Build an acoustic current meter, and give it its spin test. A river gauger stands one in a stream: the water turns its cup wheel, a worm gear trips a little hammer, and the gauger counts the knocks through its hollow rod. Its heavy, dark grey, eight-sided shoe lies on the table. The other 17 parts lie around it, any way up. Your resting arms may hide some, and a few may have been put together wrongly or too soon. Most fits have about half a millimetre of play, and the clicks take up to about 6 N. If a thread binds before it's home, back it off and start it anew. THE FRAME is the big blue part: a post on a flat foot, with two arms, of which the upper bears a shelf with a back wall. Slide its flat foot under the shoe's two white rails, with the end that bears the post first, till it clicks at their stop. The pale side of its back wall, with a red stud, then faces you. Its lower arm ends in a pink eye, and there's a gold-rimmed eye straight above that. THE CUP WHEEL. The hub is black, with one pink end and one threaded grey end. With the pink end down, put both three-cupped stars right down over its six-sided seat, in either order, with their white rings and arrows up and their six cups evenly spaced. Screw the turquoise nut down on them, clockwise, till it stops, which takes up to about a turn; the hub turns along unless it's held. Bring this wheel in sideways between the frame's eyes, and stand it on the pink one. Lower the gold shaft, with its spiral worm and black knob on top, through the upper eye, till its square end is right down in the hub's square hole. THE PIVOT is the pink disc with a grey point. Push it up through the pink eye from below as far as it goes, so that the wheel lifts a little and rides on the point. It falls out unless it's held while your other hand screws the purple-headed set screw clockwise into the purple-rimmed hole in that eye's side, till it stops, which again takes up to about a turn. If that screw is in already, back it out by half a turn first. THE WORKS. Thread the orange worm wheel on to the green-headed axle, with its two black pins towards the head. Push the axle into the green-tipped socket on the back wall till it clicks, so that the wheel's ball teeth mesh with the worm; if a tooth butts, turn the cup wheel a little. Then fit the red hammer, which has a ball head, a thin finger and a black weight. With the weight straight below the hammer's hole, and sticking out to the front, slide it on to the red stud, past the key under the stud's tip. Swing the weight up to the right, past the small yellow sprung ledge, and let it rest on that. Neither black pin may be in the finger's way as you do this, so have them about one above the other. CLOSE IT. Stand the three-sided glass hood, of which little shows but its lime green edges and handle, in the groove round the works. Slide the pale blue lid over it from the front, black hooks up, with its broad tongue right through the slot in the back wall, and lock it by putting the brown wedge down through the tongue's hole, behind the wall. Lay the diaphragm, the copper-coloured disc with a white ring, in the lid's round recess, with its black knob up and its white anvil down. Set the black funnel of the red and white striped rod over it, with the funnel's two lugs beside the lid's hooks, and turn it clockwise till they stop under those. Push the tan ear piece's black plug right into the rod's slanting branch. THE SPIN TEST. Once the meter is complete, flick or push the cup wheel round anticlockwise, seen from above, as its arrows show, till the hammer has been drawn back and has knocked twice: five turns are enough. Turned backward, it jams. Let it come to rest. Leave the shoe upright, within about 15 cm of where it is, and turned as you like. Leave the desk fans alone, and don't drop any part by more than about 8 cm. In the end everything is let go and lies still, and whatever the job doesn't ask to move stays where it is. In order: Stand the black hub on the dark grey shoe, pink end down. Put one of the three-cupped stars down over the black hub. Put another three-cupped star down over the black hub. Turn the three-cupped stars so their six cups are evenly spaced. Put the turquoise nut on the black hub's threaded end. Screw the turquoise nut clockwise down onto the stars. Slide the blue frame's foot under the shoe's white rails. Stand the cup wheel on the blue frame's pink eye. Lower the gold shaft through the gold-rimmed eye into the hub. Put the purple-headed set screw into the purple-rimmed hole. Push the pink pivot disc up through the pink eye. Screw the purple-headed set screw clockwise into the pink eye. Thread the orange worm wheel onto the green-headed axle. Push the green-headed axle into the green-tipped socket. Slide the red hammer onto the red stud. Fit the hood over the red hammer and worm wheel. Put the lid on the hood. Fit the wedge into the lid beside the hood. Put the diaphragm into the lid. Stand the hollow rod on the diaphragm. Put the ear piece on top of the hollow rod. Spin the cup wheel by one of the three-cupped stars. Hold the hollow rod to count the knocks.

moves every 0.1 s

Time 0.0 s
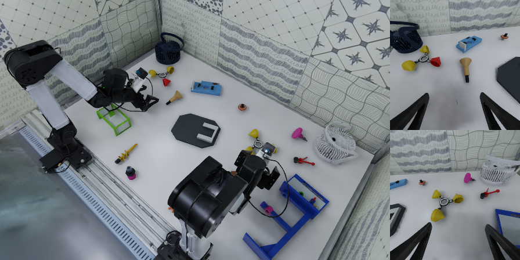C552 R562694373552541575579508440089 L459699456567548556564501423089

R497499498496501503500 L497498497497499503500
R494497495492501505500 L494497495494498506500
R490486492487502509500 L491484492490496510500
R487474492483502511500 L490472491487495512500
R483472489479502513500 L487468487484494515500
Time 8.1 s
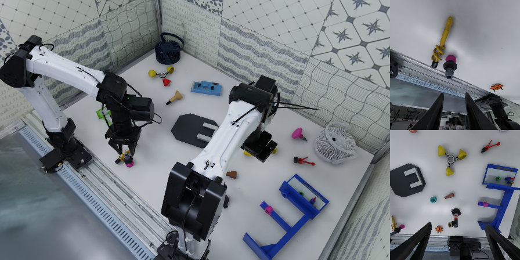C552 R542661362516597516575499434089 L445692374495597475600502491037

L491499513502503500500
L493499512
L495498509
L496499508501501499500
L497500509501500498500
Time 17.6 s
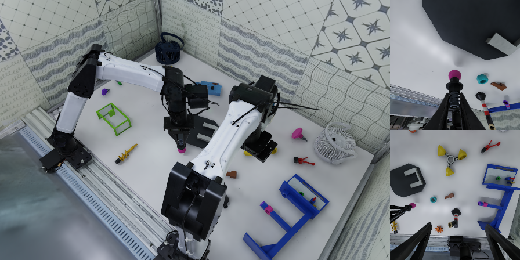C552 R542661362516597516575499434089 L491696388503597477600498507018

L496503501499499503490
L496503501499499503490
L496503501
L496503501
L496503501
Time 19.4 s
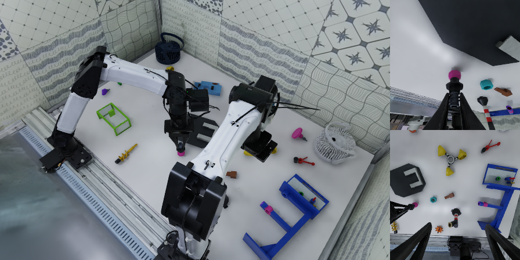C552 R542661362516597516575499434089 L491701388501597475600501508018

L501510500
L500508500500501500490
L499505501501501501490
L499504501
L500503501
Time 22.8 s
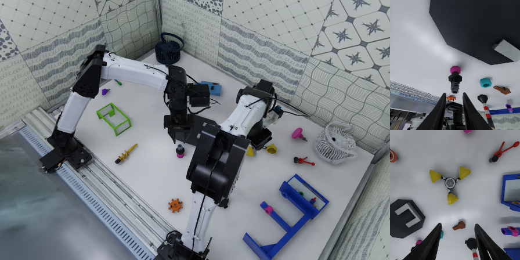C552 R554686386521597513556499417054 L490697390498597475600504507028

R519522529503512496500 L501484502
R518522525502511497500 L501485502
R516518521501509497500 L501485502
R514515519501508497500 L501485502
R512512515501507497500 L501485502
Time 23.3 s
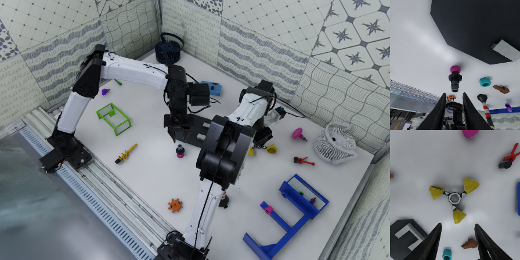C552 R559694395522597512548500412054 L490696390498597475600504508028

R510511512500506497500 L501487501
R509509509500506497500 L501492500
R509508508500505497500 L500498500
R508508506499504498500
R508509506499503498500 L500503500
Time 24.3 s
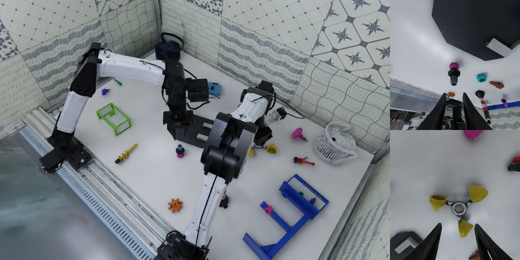C552 R561699399523597511543500410054 L490692390501597475600501508028

R505502500 L500502500
R504503500 L500502500
R504503500 L500502500
R504503499 L500502500
R503502499 L500502500
R502500500 L500502500
hold
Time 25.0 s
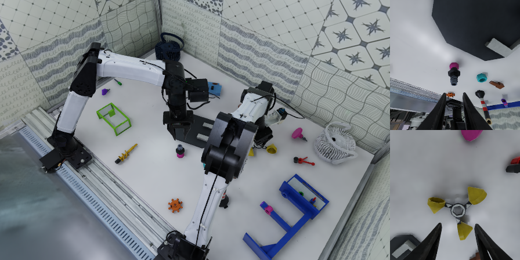C552 R563700399525596510542499409054 L490692391501597475600501508028

hold
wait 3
R501506500
R502512500
R503517500501500501500
R504520499
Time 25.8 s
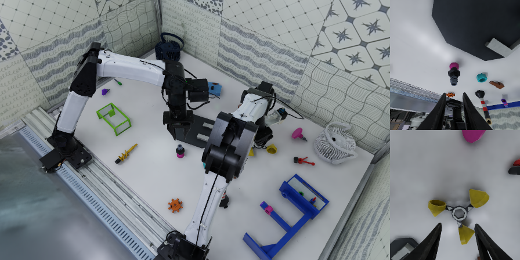C552 R563701400526596511542499409054 L490692391501597475600501508028

R503521497
R502520497
R502517496499499503500
R502516496
R501516496499499503500
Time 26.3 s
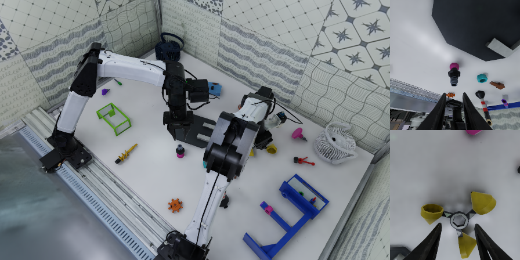C552 R564707400526596510541499409054 L490693390500597475600502508028

R500514497
R499512498
R498511498499499502500
R498510497
R498509496
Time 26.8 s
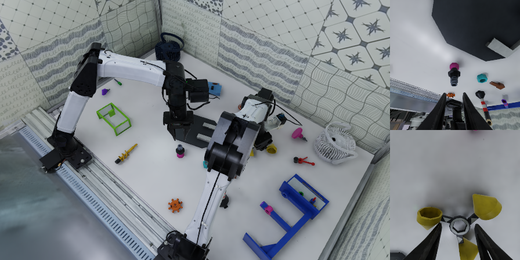C552 R565709401525596510541499409054 L490693390500597475600502508028

R498506496
R498505497
R498505497
R498505496
R498504497
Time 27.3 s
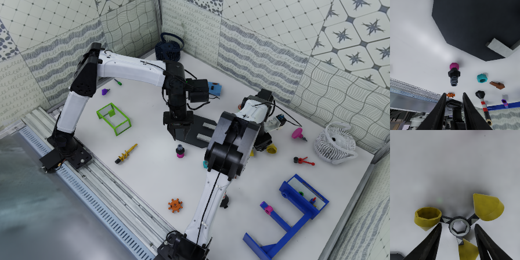C552 R564710400525596510541499409054 L490693390500597475600502508028

R499502498
hold
R500500499500499500460
R500500500500500500460
R500500500500500500466
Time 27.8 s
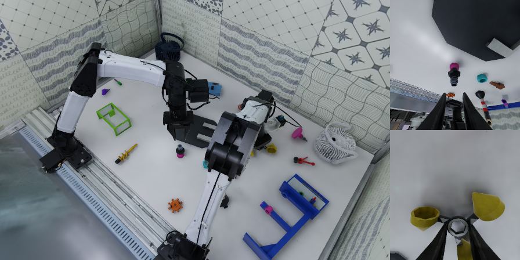C552 R564710400524597510542499409035 L490693390500597475600502508028

R500499500500500500466
R500499500500500500466
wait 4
R499495498 L497498500496502498500
R498490496499500500490 L494495501491504496500
R492480497 L480491504484506496500
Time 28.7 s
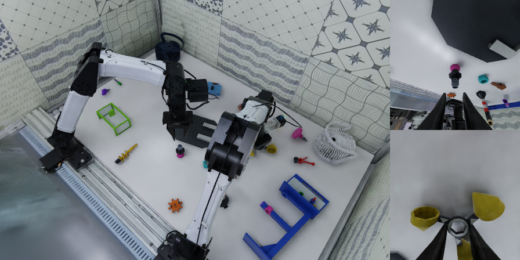C552 R564710400524597510542499409035 L489695392500596471600502506028

R486470498499498500490 L470482506479506496500
R474466496499497500490 L468473506477507494500
R463462496501495498490 L470467504476507492500
R464463499503495497490 L475470498480507492500
R462466498503495497490 L476475496481507493500
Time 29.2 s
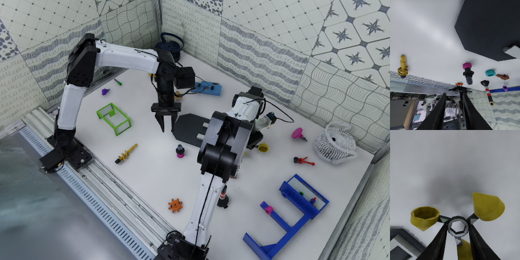C552 R553704397521597508548497412035 L479691398501586449600500502028

R464471497503497497490 L477477496482506492500
R462475494502497497490 L478476497481505491500
R458474493502496497490 L481479500483503488500
R458472495503496497490 L485482501485501485500
R460472494503496497490 L488486500486500483500
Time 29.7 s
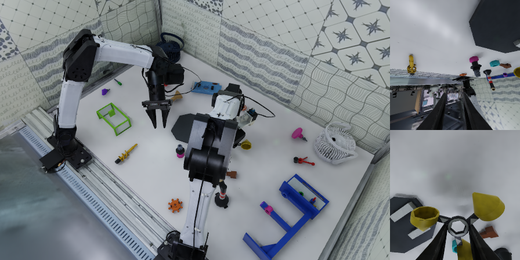C552 R536700395519598509556497418035 L471690401507574434600492501028

R461473494503496497490 L491488499486499482500
R460474492503496496490 L493489500487498481500
R460475492502496497490 L493490500487497481500
R460475492502497497490 L492491500488497481500
R461475492503497497490 L492492501488497482500
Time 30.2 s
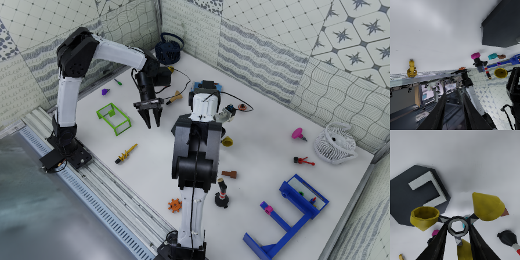C552 R518695393518598512565497424035 L465692403520561423597478508028

R461476490502497497490 L492493501488497483500
R461475491503497497490 L494492500490497486500
R461474493503497497490 L494492498491497490500
R462474494504497497490 L494493496492498494500
R461478495505496497490 L496493495493498496500
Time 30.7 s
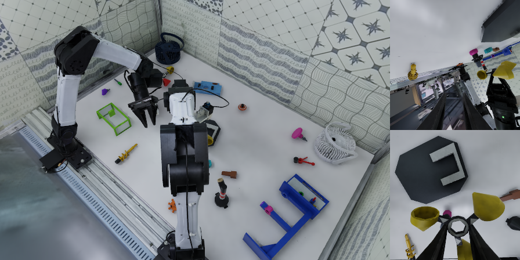C552 R499691391518598513572496431035 L462692405529552420594467512028

R464480498506496498490 L498493494494499498500
R471483500506498498490 L499494493494499499500
R483492502506500498490 L499494493494499500500
R492498504506502498490 L499494493495499501500
R498503504506502498490 L498493494495499501500
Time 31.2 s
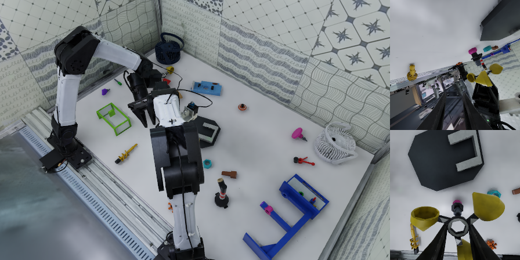C552 R489692390516598515576497435035 L462692405530550419593465513028

R499504505506502498490 L498494494495499501500
R498502507506501498490 L498495496496499501500
R497499508506501498490 L499497497
R499499506505501498490
R500502502503501498490
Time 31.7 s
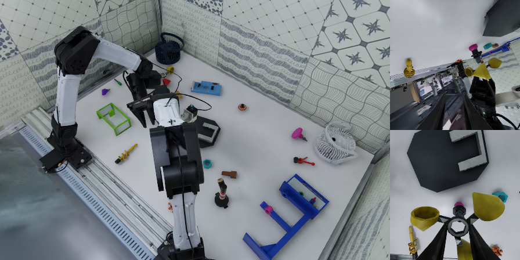C552 R489695390516597517576499435035 L462691404531547417593467516028

R502503499502501498490
R502503499501501498490
hold
R501497503502501498490
R501497503502501498490
R501497502502501498490
R501497502502501498490
R501497502502501498490
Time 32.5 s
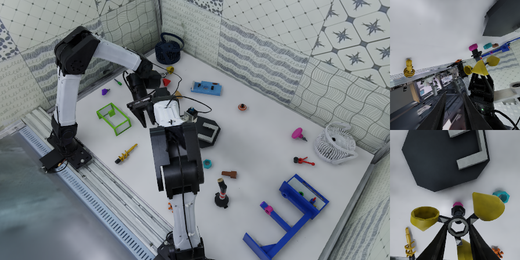C552 R489697390516597517576499435035 L462690404531547417593467516028

R501497502
R501497502
R500498501
R500498501
hold
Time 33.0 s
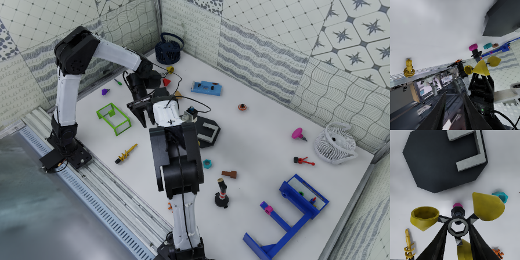C552 R489696390518597518576498434035 L462690404531547417593467516028

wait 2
R499501501
R499504501502501500490
R499505500
R500507498500500500490
R500504499
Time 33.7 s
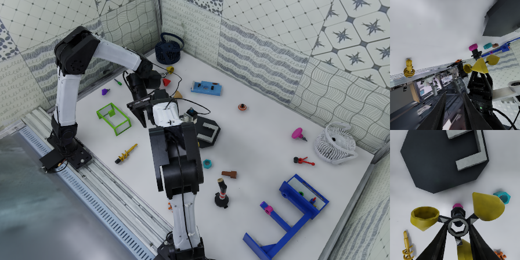C552 R489698390518597518575498434035 L462690404531547417593467516028

hold
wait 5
R500502500
R500503501
R500506501
R500509501
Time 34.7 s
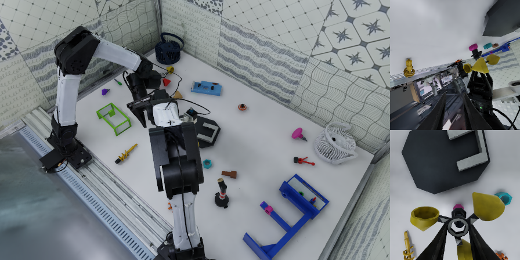C552 R489698390518596519575499434035 L462691404531547417593467516028

R501510499
R500509499
R500507500
R500505501
R500504500
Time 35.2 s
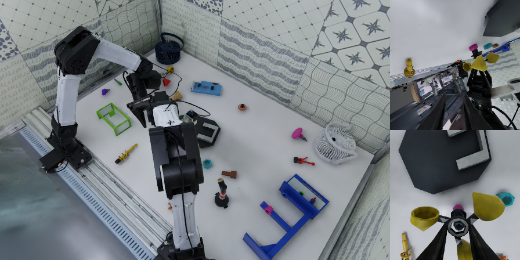C552 R489700390518596519575499434035 L462691404531547417593467515028

R501505500
R501505500
R501504499
R500503499
hold
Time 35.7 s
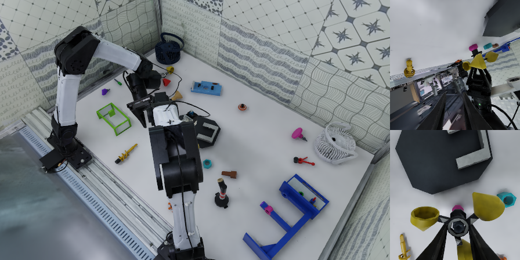C552 R489701390518597519575498434035 L462691404531547417593467515028

hold
R500501501
R500502501
R500505501
R500506501
R500508501
R500508501
